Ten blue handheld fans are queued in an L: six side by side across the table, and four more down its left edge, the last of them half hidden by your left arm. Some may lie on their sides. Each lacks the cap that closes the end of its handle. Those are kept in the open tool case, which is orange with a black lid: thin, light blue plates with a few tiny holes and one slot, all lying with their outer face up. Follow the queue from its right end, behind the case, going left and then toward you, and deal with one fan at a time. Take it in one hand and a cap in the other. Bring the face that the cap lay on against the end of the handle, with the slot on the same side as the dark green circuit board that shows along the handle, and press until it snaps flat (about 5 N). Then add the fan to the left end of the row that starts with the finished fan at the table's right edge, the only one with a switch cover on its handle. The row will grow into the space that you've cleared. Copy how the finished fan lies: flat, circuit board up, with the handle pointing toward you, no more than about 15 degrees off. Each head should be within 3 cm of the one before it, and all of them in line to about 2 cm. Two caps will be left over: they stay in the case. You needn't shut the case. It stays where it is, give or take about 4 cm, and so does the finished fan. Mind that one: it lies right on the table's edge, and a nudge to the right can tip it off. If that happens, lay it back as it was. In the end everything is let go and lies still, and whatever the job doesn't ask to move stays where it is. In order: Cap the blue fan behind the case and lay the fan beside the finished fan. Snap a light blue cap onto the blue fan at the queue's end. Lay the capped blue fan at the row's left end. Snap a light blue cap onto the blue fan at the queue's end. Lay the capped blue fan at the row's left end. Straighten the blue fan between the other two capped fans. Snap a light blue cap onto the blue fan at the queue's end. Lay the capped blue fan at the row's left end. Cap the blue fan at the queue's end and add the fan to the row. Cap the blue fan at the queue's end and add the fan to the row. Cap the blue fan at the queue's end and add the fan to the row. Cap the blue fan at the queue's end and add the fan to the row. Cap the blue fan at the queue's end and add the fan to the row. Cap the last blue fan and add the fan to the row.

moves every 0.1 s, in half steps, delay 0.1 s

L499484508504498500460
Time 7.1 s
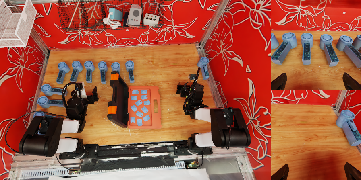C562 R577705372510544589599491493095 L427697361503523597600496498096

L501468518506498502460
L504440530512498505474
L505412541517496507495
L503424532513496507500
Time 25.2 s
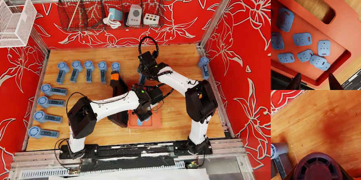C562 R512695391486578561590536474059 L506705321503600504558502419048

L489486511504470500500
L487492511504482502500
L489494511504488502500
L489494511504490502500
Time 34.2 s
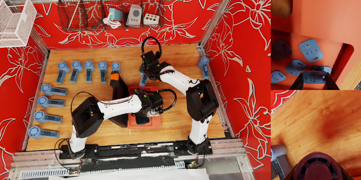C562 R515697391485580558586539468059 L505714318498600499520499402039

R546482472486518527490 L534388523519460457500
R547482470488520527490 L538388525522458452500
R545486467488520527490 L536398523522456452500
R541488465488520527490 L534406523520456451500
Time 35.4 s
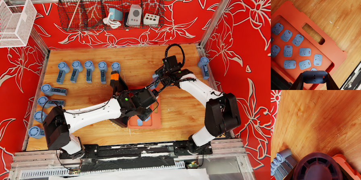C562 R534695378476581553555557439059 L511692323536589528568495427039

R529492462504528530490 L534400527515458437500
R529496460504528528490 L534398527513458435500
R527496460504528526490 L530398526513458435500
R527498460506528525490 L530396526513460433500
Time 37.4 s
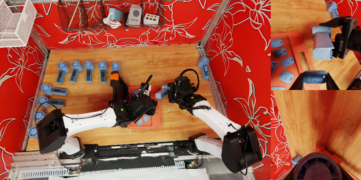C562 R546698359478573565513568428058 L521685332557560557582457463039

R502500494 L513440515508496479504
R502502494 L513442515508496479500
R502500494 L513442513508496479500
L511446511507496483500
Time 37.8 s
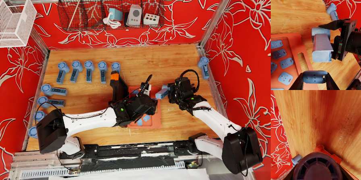C562 R546699358478572566512569428058 L521684333558558557582455463039

L507452509505498484500
L504460506505498488500
L500470502503498492500
L500484500502500496490
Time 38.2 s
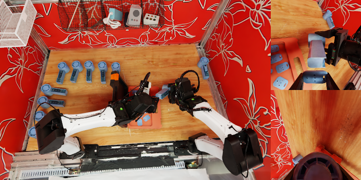C562 R546698358478572566511569429058 L522679334560553559579451464039

L500496498500500500504
L500506498
L498506498
L498506498
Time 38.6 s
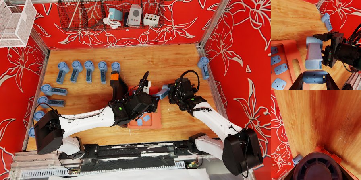C562 R546698358478572566511569429058 L523676335561551560578449463039

L500506498
L500506498
L500506498
L498508498500500502490
L498508498500500502504
L498506498
L502512500
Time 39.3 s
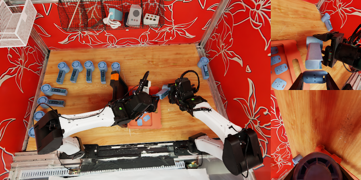C562 R546698358478572566511569429059 L523676335561552560578450464039

L506516500502498502490
L510520503504496502504
L510520503
L514522505
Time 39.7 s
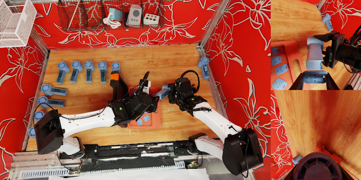C562 R546698358478572566511569429059 L523677335560551561579451464039

L513520509502500500490
L513516509502500500504
L511512507
L510508505
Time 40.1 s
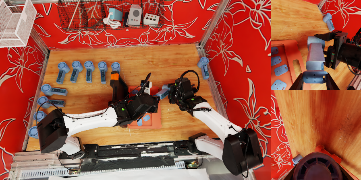C562 R546698358478572566511569429059 L524679335559552562580451464039

L508504503502502498490
L508504503
L508504503502502500504
L508508503
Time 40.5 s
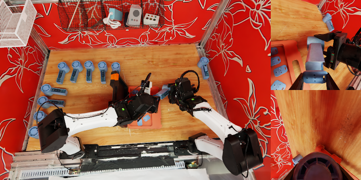C562 R546698358478572566511569429059 L524679336560551562579451464039

L504508500
hold
L502496500
hold
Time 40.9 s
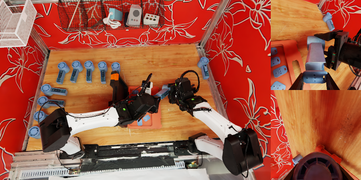C562 R546698358478572566511569429059 L525680336559552562580452464039

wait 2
L504500502
L507502509498498500500
L511506511
L513510515
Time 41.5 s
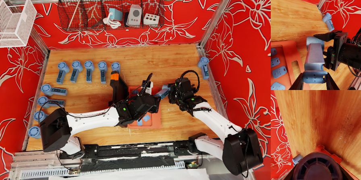C562 R546698358478572566511569429059 L526680336560551562580452463039

L513522519
L516526523498496502500
L520526528500494502500
R494500500 L522530530500494504500
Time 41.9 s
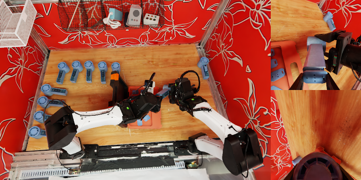C562 R548699359482572567511569429059 L528683338558552562581453464039

R484496499500494506490 L521534534500496500500
R474496496499490510490 L521540536500500496490
R468494496499488512490 L514532529500502494504
R460492495499484514490 L508528525
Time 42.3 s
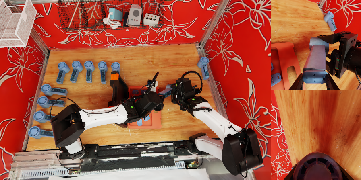C562 R552700359489573568510569428059 L531685340558552563581453464039

R450490494499480516490 L502526522
R448490494499480518490 L500526520
R446490494499478518490 L500524520498498498490
R446490494499478518490 L500526520498498496504
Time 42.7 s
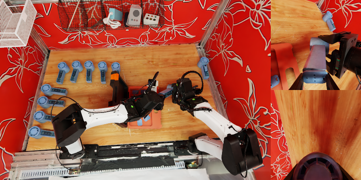C562 R553700359491573568509569428059 L532685341559552562580453463039

R446490494499478518490 L493516511
R446490494499478518490 L488508505
R446490494499478518490 L480498498498498498490
R446490494499478518490 L475490492
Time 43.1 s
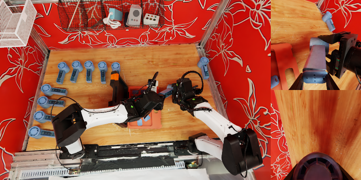C562 R553700359490573568509569428059 L532685341560551562579452462039

R448490494499480516490 L475488490498498498504
R460490495499484512490 L477486490
R474492498499488508490 L483488493
R484494499500492504490 L486488495
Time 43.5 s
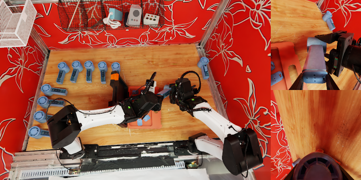C562 R548699358482572567510569428059 L529684339560552561580453462039

R490494501 L490492497
R496496502 L492494499
L494496500
L494498500
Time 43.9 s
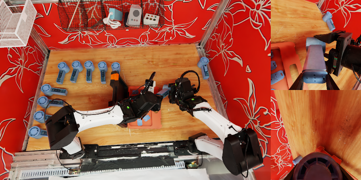C562 R547698359479572567510569429059 L528683339559552562580453462039

L496498500498498496490
L496498500498498496504
L496498500
L496498500
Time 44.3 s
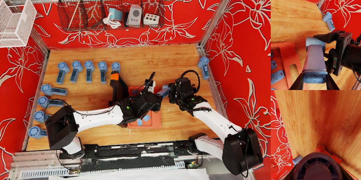C562 R547698359479572566511569429059 L528682339560552562580452463039

hold
L498500502500498500490
hold
L498500502500498500504
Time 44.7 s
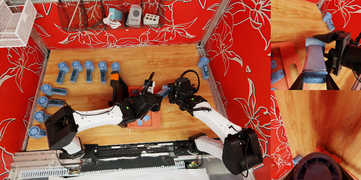C562 R546698358478572566512569429059 L528682338560551562579452463039

hold
L498500502500498500516
L498500502500500500516
L498500502500500500511
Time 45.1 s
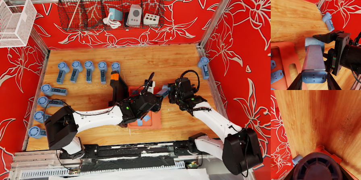C562 R545698358477572565512569428059 L528682338560551562579451463048

R514500503500508498490 L496506502
R525500508502514494490 L496506498
R525500508502514494490 L498506498
R529504518504512494490 L485498485500500506500
